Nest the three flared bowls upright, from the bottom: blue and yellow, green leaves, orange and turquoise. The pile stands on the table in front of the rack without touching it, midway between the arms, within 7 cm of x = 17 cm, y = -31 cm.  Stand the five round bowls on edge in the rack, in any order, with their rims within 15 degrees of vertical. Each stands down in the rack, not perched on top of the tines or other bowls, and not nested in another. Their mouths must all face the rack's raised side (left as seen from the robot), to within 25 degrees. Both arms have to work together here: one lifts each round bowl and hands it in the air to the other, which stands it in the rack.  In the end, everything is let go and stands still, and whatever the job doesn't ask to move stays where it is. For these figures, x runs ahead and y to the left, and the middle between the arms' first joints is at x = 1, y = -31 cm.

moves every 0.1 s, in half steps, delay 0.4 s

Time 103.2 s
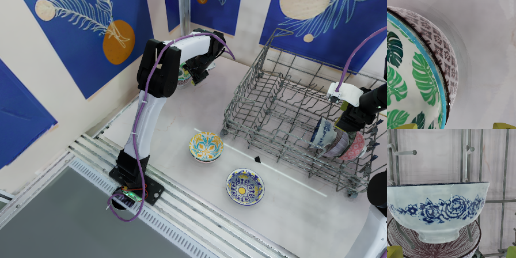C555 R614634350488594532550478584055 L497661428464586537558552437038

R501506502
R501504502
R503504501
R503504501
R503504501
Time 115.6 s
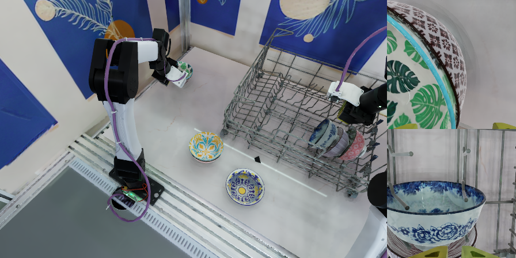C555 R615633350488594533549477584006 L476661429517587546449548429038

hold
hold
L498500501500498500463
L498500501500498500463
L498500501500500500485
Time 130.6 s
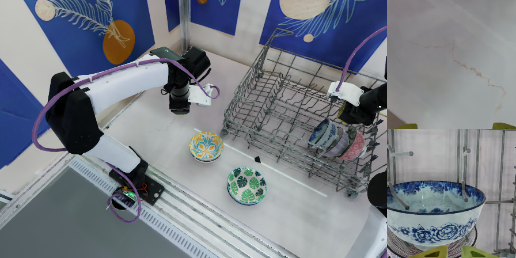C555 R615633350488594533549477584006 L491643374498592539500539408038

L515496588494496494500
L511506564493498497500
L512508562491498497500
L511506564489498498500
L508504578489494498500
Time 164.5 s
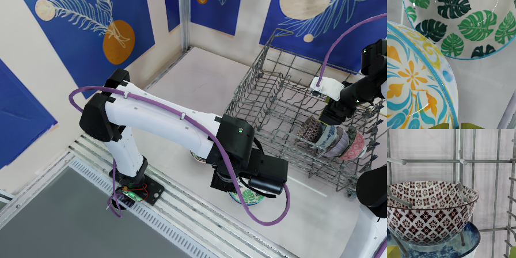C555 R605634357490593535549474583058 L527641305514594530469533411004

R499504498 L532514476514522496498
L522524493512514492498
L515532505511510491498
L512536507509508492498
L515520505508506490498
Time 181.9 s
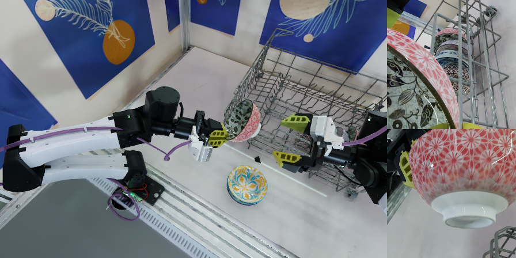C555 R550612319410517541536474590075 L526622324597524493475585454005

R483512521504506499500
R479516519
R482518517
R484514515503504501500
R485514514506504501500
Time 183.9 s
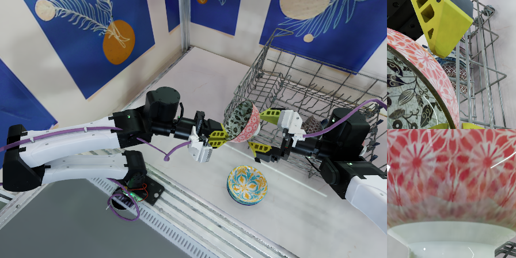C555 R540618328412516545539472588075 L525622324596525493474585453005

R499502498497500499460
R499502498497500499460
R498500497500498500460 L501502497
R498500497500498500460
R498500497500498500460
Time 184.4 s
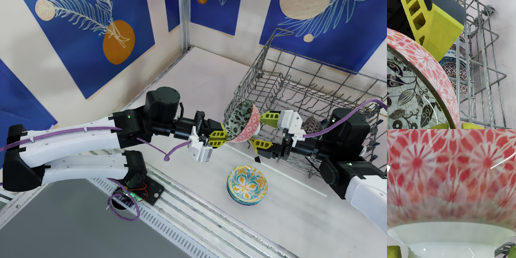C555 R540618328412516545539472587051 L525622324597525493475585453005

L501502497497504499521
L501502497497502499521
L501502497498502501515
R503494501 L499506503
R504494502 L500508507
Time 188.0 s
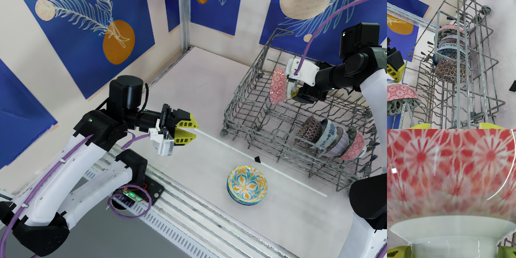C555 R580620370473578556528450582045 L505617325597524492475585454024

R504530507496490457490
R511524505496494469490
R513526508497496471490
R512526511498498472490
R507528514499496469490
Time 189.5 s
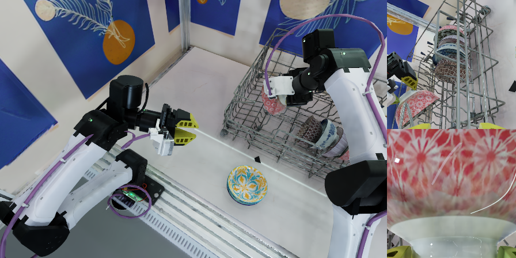C555 R579631372501587549492451587045 L505617325597524491475585454024

hold
hold
hold
R500496500
R502494499
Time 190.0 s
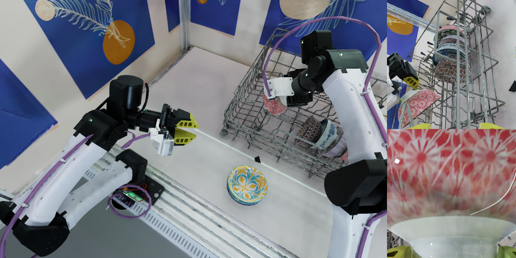C555 R580632372505587549492452587045 L505617325597524491475585454024

R500494500
R502494499
R502494499
R502506499498506504490
R503516498494512506490
R503526498491516508490
R503536498489518509490
R503546498487516509490
R504550495486514507490
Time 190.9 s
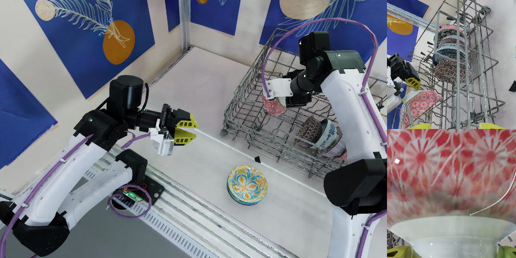C555 R580632372505587549492452587045 L505617325597524491475585454024

R504552495486514507490
R503554493486514507490
R503560493483514507490
R504566495483512507490
R504566495481514508490
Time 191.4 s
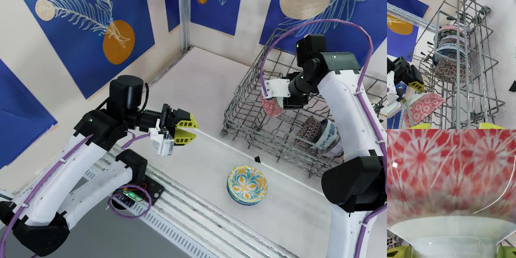C555 R580636373506588546500453588045 L505617325597524491475585454024

R506562491481514508490
R506550491484512505490
R505542489486512507490
R507536488486510507490
R507540488486510507490
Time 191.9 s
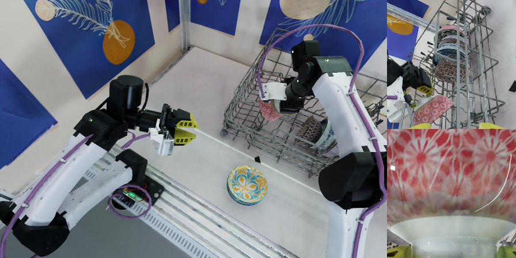C555 R580642373506591542507458590045 L505617325597524491475585454024

R507538488487508506490
R504536488487510513490
R504536488488512518490
R504542488488514525490
R502544489488514525490
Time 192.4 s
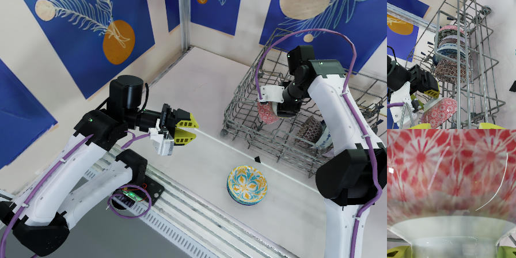C555 R580647373506592539512461591045 L505617325597524491475585454024

R501538490490510521490
R501524494493508514490
R499518496493504512490
R499514496494504509490
R499514496494502509490
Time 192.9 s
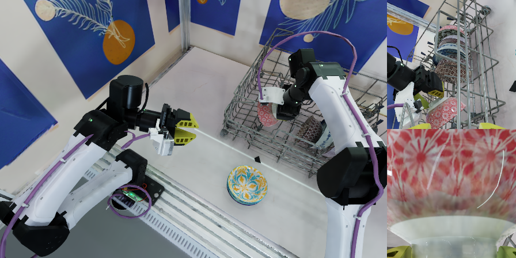C555 R580650372502594535519465592045 L505617325597524491475585454024

R499514496494502509490
R499514496494500506490
R498512494495500503490
R494508492
R494504492
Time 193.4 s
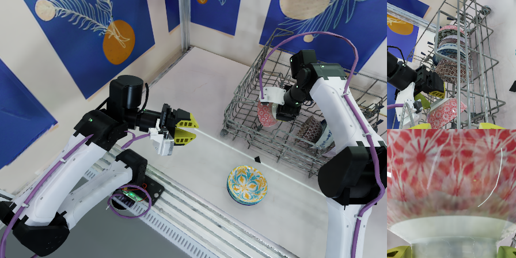C555 R580651372499594535523466591045 L505617325597524491475585454024

R496506493
R497506492
R497506492
R497506492
R498504494
R499504496
R499504496
R499504496
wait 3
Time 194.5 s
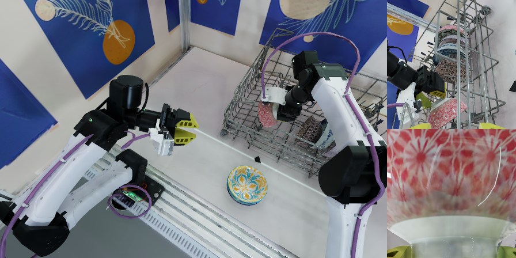C555 R581652372498594534525467591045 L505617325597524491475585454024

hold
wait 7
R501500497497500499514
R498500497497500499510
R501498497497500499509
R501496504
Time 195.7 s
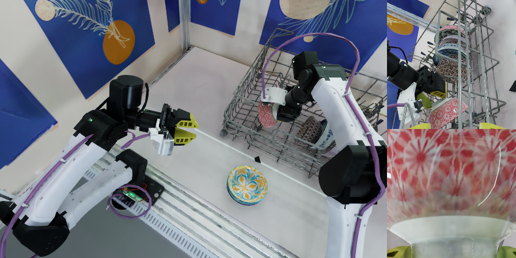C555 R581653372497594534525467591045 L505617325597524491475585454024

R501494509
R502494511
R502476506508500497500
R502458496509500499500
R501436494513504498500
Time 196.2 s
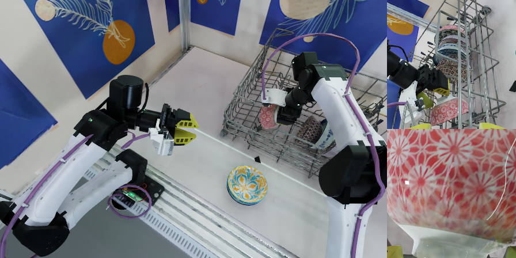C555 R581653370497595531525470592055 L505617325597524491475585454024

R500414493519506500500
R496392501528516503500
R492370506537526505500
R489360517542534506500
R492360527548540507500
R499390527539534505500
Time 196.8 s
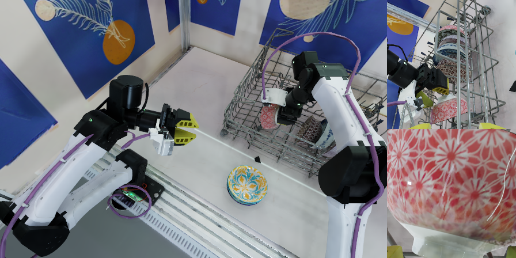C555 R580651370497595531526470592055 L505616325597524491475585454024

R508410523533526502500
R515422519529518500500
R517426518528514498500
R515426516527510497500
R514428515525510498500
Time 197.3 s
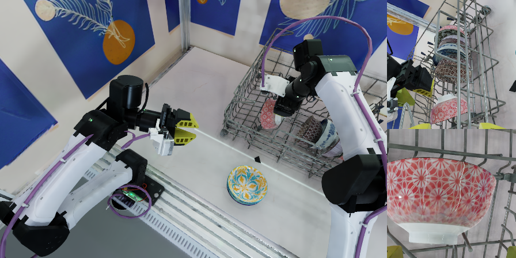C555 R576639370498591542539462584055 L505616325597524491475585454024

R513434508521508498500
R509454506516506499500
R506478506509502499500
R503500505
R501514502
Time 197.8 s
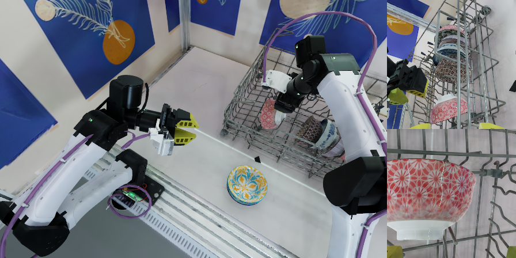C555 R577634372501587548543456579055 L505616325597524491475585454024

R502516499
R502514499
R500510500
R500510500
R500510500
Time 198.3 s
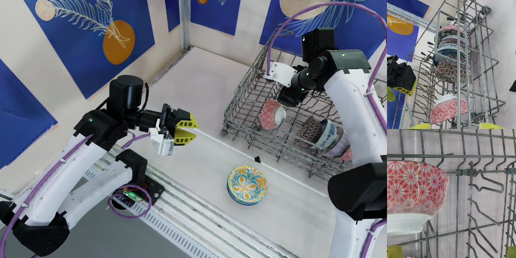C555 R577628373502584555544450575055 L505616325597524491475585454024

R500510500
R500510500
R500510500
R500514500500514507539
R499516498502530513539
R500512500505542518520
R498490504513550523500
R493474504520554523500
R491468504521556525500
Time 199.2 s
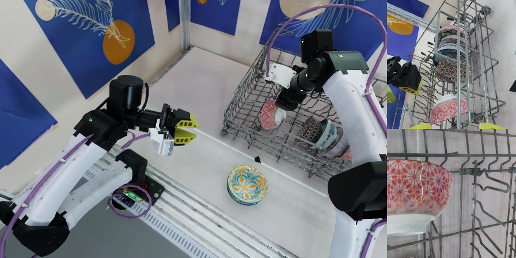C555 R578631373502585553546453575083 L505616325597524491475585454024

R491460501523556523500
R493458504525556524500
R497462502523558523500
R497464502523558523500
R495466503523558523500
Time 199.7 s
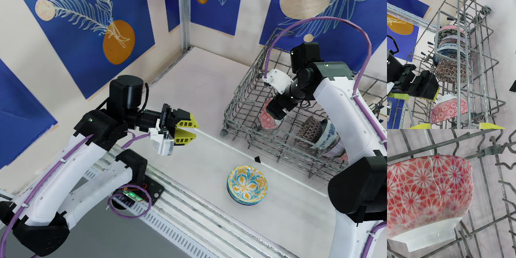C555 R578639372508586550570460558093 L505616325597524491475585454024

R496472501520558523500
R494472499520558523500
R497472499520558523500
R497478499518558524500
R497482499517558522500
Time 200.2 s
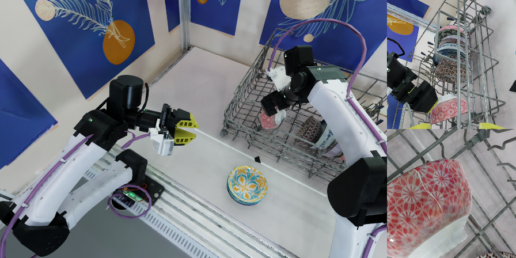C555 R577640372515584551590466529093 L505616325597524491475585454024

R499488498515558523500
R497492499514558522500
R496496498512558521500
R497504499510558522500
R496518498507556522500
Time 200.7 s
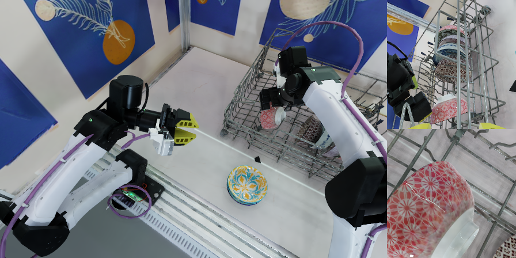C555 R576640372521583552597478495093 L505616325597524491475585454024

R498528494502554521500
R497538502500544514500
R491542511498532508500
R491550515498520504500
R492554517497512499500
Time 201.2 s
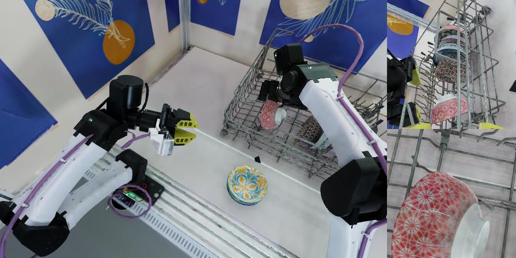C555 R576638373526582551593494462093 L505616325597524491475585454024

R500550519498508497500
R505548523499506496500
R510544519
R516542513
R524532503
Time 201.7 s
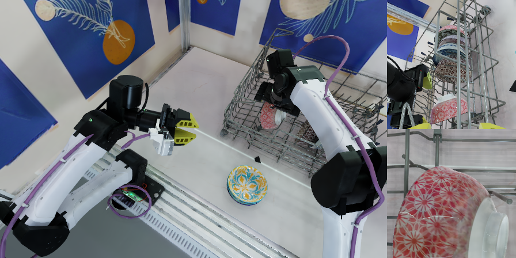C555 R575645375528584547586500449093 L505616325597524491475585454024

R528524496
R535508491
R539490491
R539470491508502497487
R537454490511500498487
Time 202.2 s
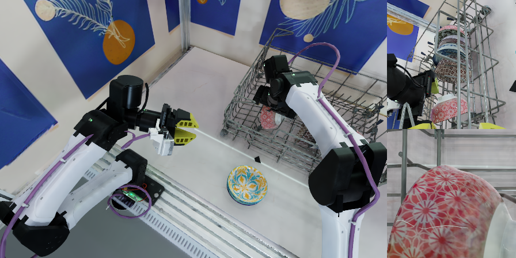C555 R575652376528584546586499449093 L505616325597524491475585454024

R534446490513498498493
R532446491513498498500
R532454491509500496500
R533458492507502496500
R520444487504504495500
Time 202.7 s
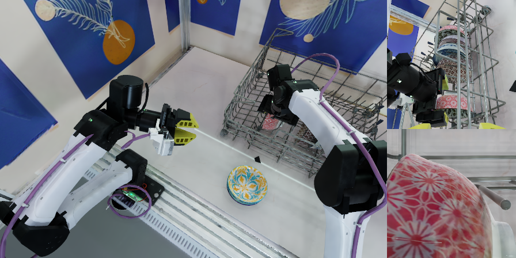C555 R580658373529586542585497447081 L505616325597524491475585454024

R507428481503504493500
R492398467503504493500
R478372452503504493500
R465352439504504495500
R448340429504502495500
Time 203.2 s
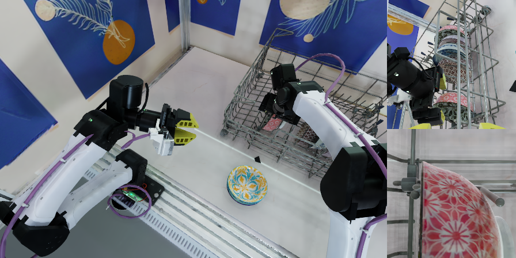C555 R579656373527585546586500449080 L505616325597524491475585454024

R462378439504502495500
R488424448499504496500
R511464462497508495500
R514478474497508495500
R514476481499506496500
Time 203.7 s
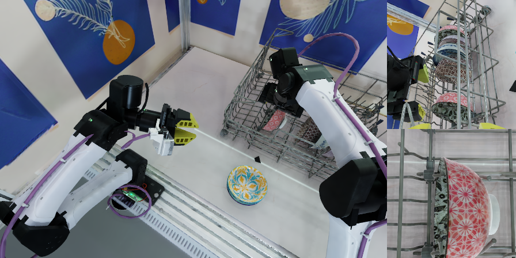C555 R573637368527584547586501449080 L505616325597524491475585454024

R515474486501506494500
R512474490502504496500
R507476493
R504482495
R501486497
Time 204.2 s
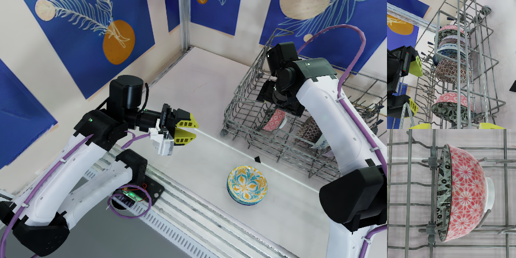C555 R571633364528585545586499449080 L505616325597524491475585454024

R500488500
R498492501
hold
hold
hold
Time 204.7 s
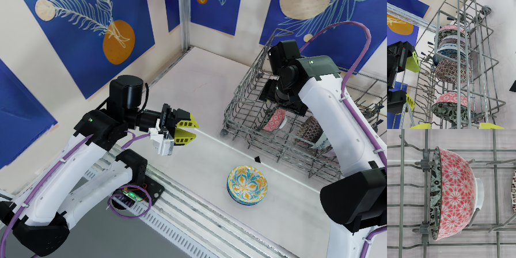C555 R572631363530584545585497448080 L505616325597524491475585454024

hold
hold
hold
hold
hold
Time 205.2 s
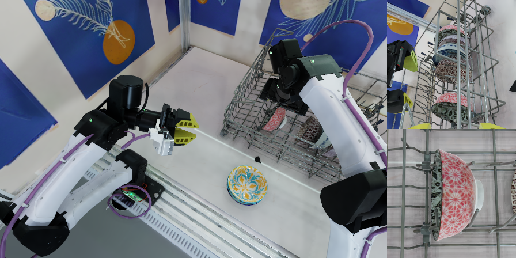C555 R572630363530583546585498448080 L505616325597524491475585454024

hold
hold
hold
hold
hold
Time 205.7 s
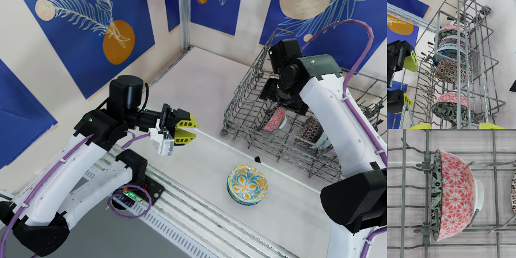C555 R572630363530583546585498448080 L505616325597524491475585454024

hold
